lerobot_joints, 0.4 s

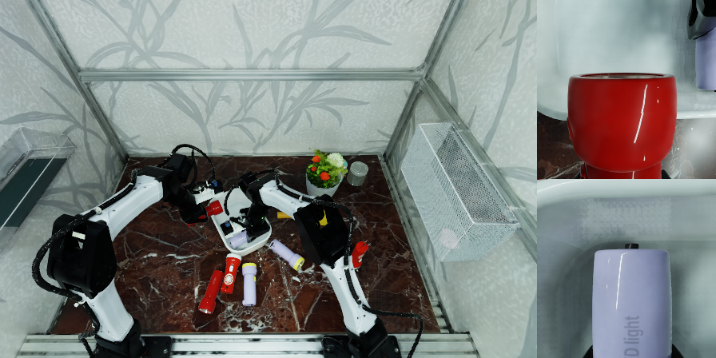R joints 36 133 106 -60 -21 -83, 337 12 34, -18 32 -93, 87 49 0, 36. L joints -15 104 83 -54 15 44, 365 152 125, 16 -31 -94, -88 -47 1, 37. Camera -119 -62 880, 64 0 -77, 0 -100 -1
{"right_j1.pos": 35.5, "right_j2.pos": 133.4, "right_j3.pos": 106.1, "right_j4.pos": -60.0, "right_j5.pos": -21.3, "right_j6.pos": -82.7, "right_grip.pos": 39, "left_j1.pos": -15.3, "left_j2.pos": 104.0, "left_j3.pos": 82.7, "left_j4.pos": -54.3, "left_j5.pos": 15.0, "left_j6.pos": 43.8, "left_grip.pos": 40}

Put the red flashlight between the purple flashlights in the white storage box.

{"right_j1.pos": 35.1, "right_j2.pos": 133.6, "right_j3.pos": 104.9, "right_j4.pos": -59.2, "right_j5.pos": -21.5, "right_j6.pos": -82.6, "right_grip.pos": 55, "left_j1.pos": -15.3, "left_j2.pos": 104.0, "left_j3.pos": 82.7, "left_j4.pos": -54.3, "left_j5.pos": 15.1, "left_j6.pos": 43.9, "left_grip.pos": 0}
